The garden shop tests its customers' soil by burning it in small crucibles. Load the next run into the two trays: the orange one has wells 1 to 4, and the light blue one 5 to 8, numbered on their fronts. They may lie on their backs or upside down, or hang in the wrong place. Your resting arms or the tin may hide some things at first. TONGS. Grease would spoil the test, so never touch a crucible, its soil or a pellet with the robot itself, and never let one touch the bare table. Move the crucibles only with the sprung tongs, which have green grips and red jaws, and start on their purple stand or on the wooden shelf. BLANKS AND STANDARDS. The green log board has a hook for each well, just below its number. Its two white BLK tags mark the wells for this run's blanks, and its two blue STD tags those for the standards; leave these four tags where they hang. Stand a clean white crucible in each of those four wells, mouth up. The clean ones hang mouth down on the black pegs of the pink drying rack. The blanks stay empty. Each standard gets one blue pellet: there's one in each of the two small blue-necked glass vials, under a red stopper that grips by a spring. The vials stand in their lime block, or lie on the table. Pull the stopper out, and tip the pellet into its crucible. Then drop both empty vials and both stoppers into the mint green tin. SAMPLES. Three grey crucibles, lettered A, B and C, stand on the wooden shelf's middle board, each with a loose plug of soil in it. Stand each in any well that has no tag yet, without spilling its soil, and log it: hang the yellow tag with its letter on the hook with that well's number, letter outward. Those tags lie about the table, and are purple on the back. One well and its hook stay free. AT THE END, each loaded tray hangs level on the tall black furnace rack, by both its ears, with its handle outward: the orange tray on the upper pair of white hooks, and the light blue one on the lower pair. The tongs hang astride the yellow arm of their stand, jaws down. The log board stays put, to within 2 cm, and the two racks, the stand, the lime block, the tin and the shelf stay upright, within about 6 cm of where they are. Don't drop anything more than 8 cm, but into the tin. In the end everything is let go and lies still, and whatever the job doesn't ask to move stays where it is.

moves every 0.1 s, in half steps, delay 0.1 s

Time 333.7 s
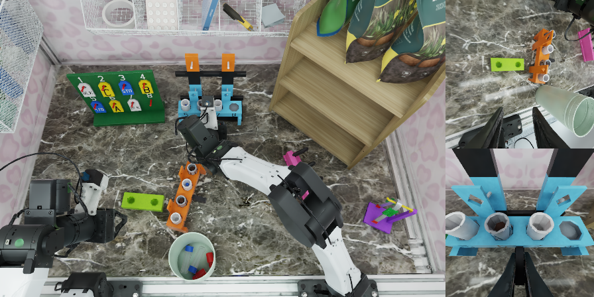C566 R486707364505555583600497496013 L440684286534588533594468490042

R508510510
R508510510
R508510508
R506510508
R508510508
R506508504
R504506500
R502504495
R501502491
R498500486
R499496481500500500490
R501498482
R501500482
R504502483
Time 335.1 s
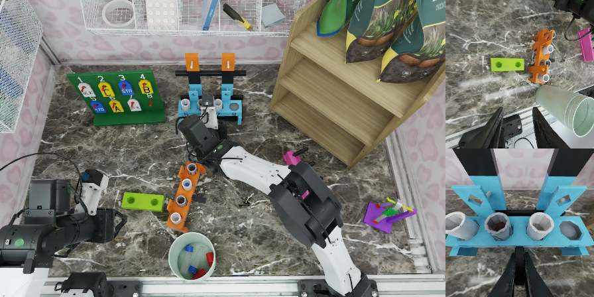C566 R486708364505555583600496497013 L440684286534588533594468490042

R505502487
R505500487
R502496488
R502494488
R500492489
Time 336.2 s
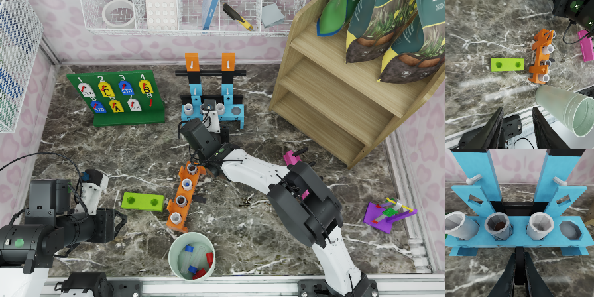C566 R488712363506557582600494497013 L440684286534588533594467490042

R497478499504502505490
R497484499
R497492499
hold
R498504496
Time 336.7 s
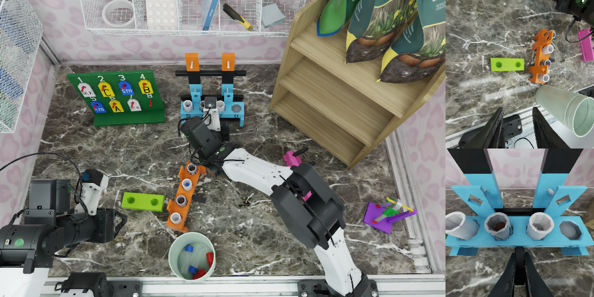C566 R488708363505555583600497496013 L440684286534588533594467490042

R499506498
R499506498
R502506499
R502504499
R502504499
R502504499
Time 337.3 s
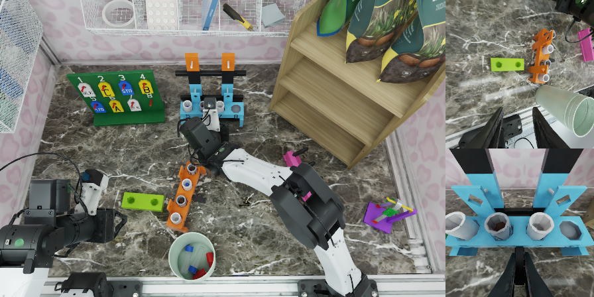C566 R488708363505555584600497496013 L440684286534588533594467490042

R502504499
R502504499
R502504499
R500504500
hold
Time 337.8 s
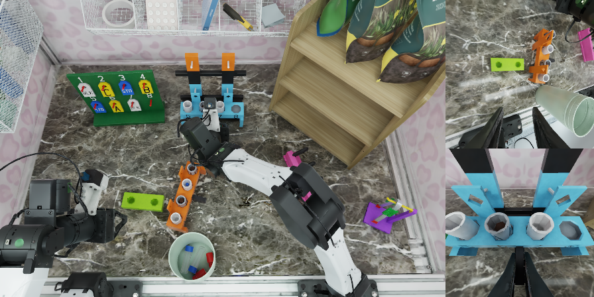C566 R488708363505555584600497496013 L440684286534588533594467490042

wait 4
R499504503
R499502503
R498502505
R496504506
R496502506
R496502506
R496502506
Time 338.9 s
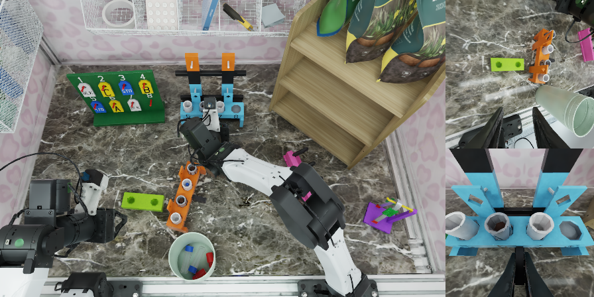C566 R488708363506555583600497496013 L440684286534588533594467490042

R496502506
R496502506
R496504506
R499510503
R503512501
R503508501
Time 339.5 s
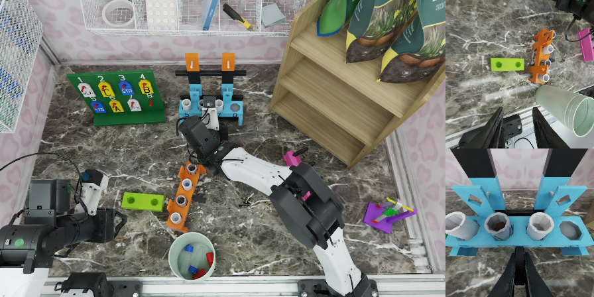C566 R487708363505555584600497496013 L440684286534588533594467490042

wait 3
R501500502
R502502504
R500502506
R499504507
R498502512
R500502515
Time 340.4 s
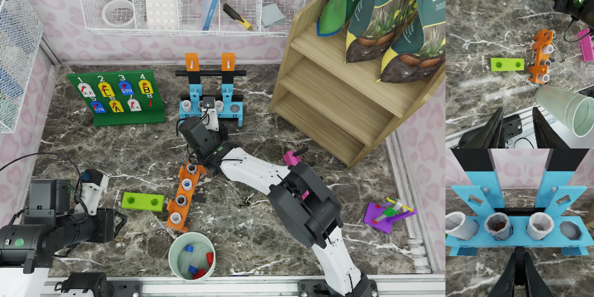C566 R487709364506555583600497496013 L440684286534588533594467490042

R500500515
R502500514
R500500511
R499500507
R498500505
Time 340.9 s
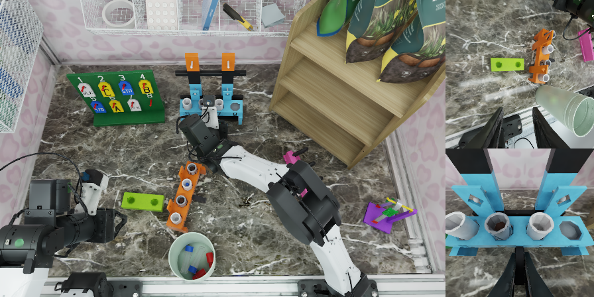C566 R487709366506554584600497495013 L440684286534588533594467490042

hold
hold
hold
hold
hold
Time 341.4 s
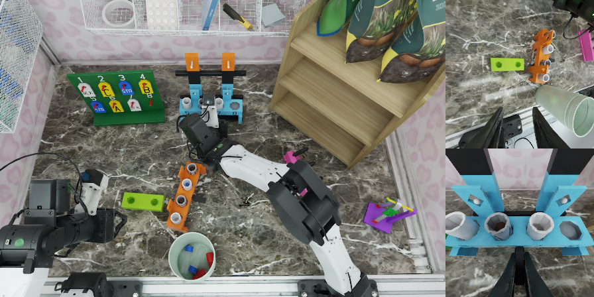C566 R487709366506555584600497495013 L440684286534588533594467490042

hold
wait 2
R501502502
R500502506
R502504514500498500490
R503506518
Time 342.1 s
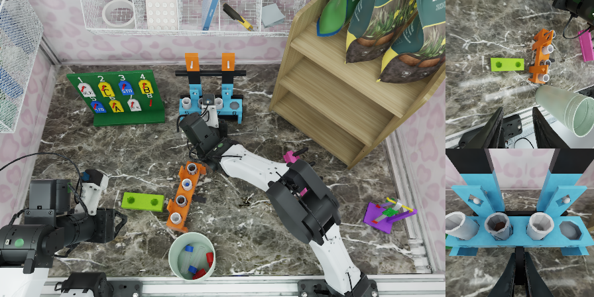C566 R486709367505555583600497496013 L440684286534588533594467490042

R505506522
R503502523
R499500518
R498500512
R498502505
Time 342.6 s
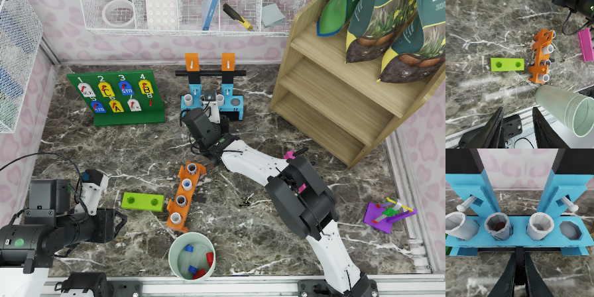C566 R488711370505555583600496496013 L440684286534588533594467490042

R497502503
R497500503501500502522
R497500503501500502522
R499500503501500502518
R500506500
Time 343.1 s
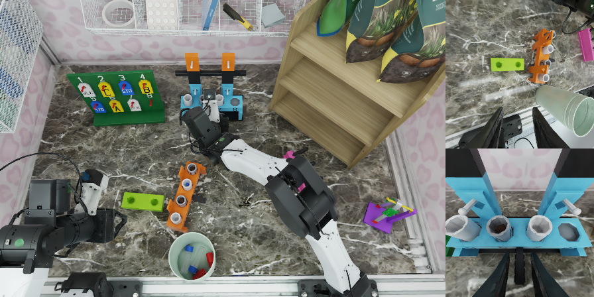C566 R487710371504555583600497497033 L440684286534588533594467490042

R501508497
R501508497
R501508497
R501508497
R503508497
R501508497
R503506497
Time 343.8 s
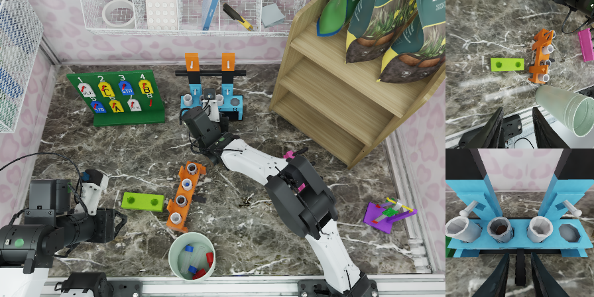C566 R487710371504555584600497497033 L440684286534588533594467490042

R503506497
R503506497
R501504497
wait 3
R502496484499500498500
R506490467497502499500
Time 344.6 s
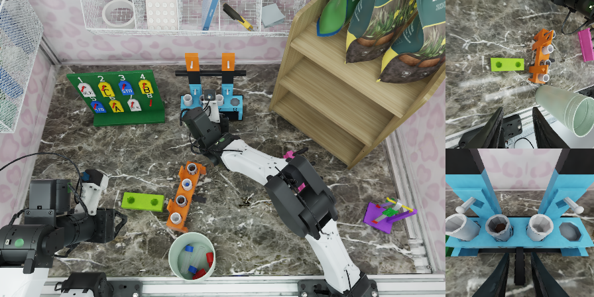C566 R487711371504555583600497497033 L440684286534588533594467490042

R510474442498504496500
R511440428501506497500
R496406428507502501500
R490394439511500506500
R478406453516486513500
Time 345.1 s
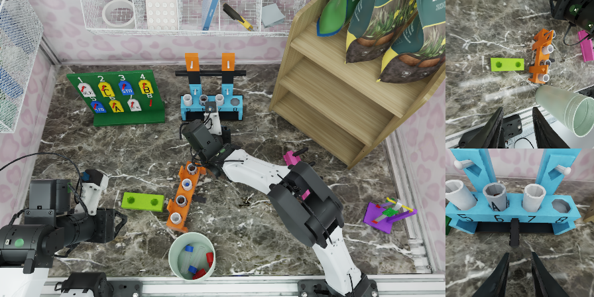C566 R489712360506559581600493498033 L440684286534588533594467490042

R470426458518472517500
R470444437519450516500
R464444418523432519500
R472442386525414520500
R473436371529402523500
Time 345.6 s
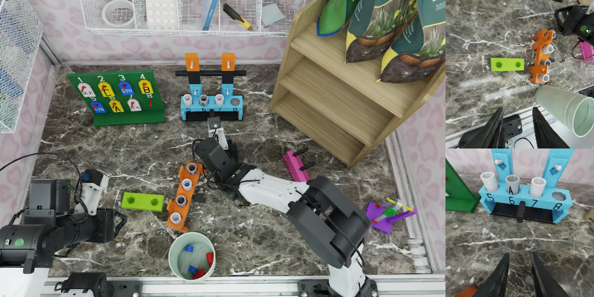C566 R490710347490557581599496515033 L440684286534588533594467490042

R477440360529398523500
R481448354529396523500
R485454365528404521500
R493462373525412520500
R490462396523426519500
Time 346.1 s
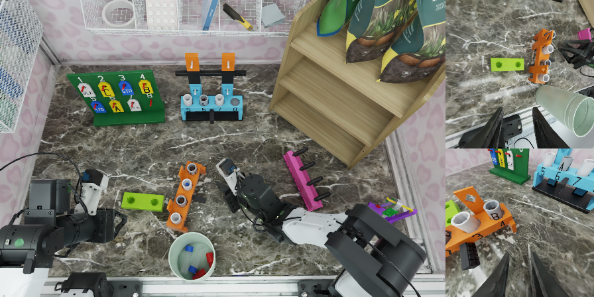C566 R496713313441552562573500569033 L440684286534588533594467490042

R489464410520436518500
R464462439519440516500
R444462458519442516500
R432472483514450512500
R429488497509458507500
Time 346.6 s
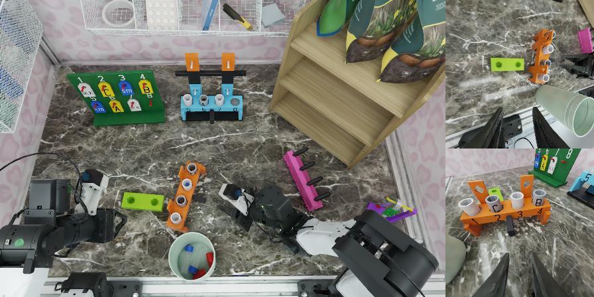C566 R495713298420546539544500590033 L440684286534588533594467490042

R449486502507472506500
R471486497506482504500
R485486491504488505500
R489486494503492503500
R490486496502494504500
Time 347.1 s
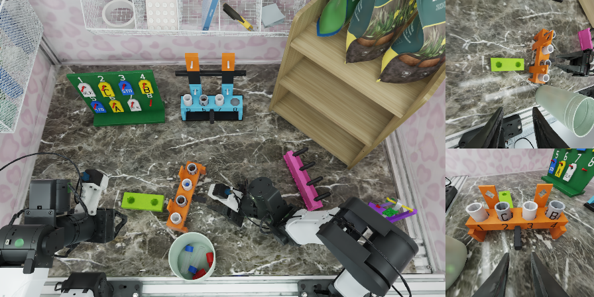C566 R489713298415544530533498594033 L440684286534588533594467490042

R490486496502494504500
R490486498502496504500
R493488499
R496492500
R498494501
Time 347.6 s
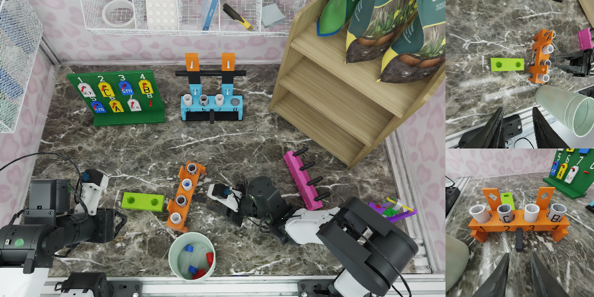C566 R488712298414543529531499595033 L440684286534588533594467490042

R498494501
R499494503
R498494501
R498496501
R500496500
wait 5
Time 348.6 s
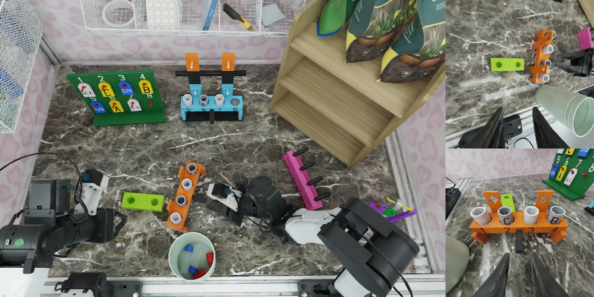C566 R488711298414542529531498595033 L440684286534588533594467490042

R486504508502504499500
R473506518504508500500
R461514520504506500500
R456528520500506500500
R465534510497502497500
R472532501497498497500
R483520501
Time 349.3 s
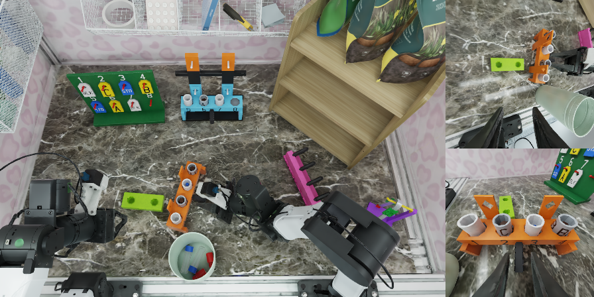C566 R481714300414542529530497595033 L440684286534588533594467490042

R492518501
R496516502
R498514501
R498514501
R498514501
R498512501
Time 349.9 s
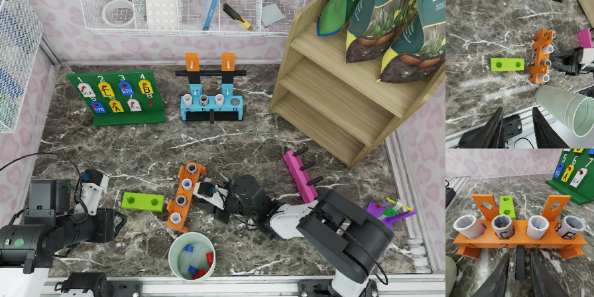C566 R479715300414542528529497596033 L440684286534588533594467490042

R498506501
hold
R499498503
hold
hold
